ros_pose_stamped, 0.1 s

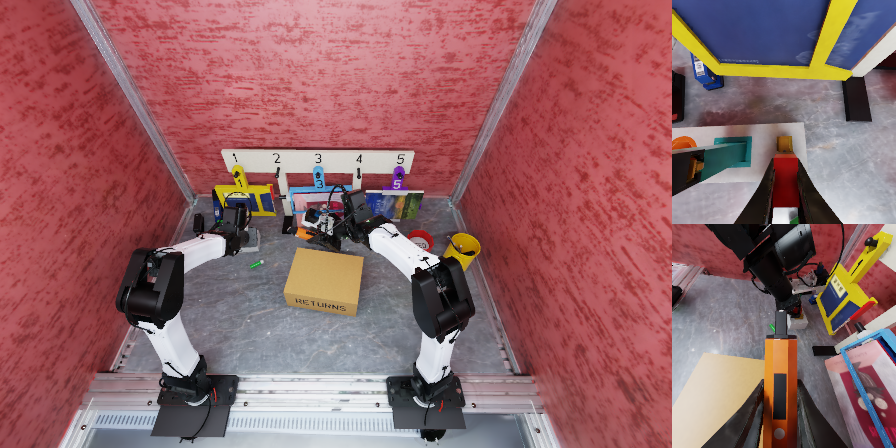R 379 11 205, 19 84 -52, 98 -10 19, 28. L 472 257 78, 65 7 -76, 6 -100 -4, 20. Camera -125 -63 881, 63 0 -77, 1 -100 0
right_pose: {position: {x: 0.3790, y: 0.0105, z: 0.2049}, orientation: {x: -0.616, y: -0.616, z: -0.415, w: 0.264}}
right_gripper: {position: 0.0277}
left_pose: {position: {x: 0.4721, y: 0.2568, z: 0.0775}, orientation: {x: -0.937, y: -0.021, z: -0.347, w: 0.028}}
left_gripper: {position: 0.0199}

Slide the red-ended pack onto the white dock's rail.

right_pose: {position: {x: 0.3790, y: 0.0105, z: 0.2049}, orientation: {x: -0.616, y: -0.616, z: -0.414, w: 0.264}}
right_gripper: {position: 0.0000}
left_pose: {position: {x: 0.4574, y: 0.2498, z: 0.0823}, orientation: {x: -0.938, y: 0.013, z: -0.347, w: -0.004}}
left_gripper: {position: 0.0000}
